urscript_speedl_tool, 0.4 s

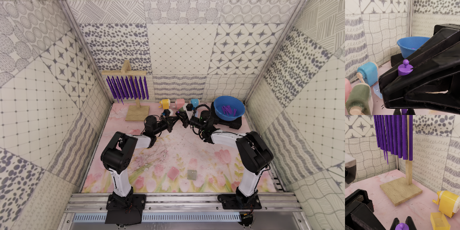R 33 651 545, -84 2 55, 55 1 84, 8. L 29 689 538, 83 2 55, 55 -1 -83, 7. Camera 881, 0 77 63, 100 0 0

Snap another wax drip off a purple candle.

speedl(in_tool([0.008, 0.090, -0.057, -0.04, -0.01, 0.01]), a=5) # right
rq_move(255) # right
speedl(in_tool([-0.009, -0.060, -0.100, 0.16, -0.01, -0.01]), a=5) # left
rq_move(195) # left
